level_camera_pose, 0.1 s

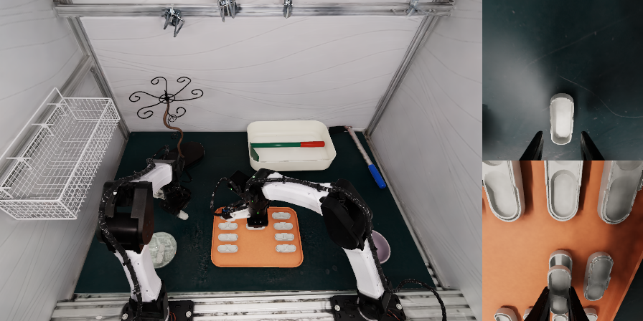R 60 824 414, 2 100 1, -2 -1 100, 18. L -220 829 464, 0 100 0, 49 0 87, 37. Camera 865, 1 76 65, 100 -1 0
R515706353502600501498499600018 L445707366500600500549500587037

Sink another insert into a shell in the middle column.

R515706353502600501498499600013 L445708366500600500550500587039
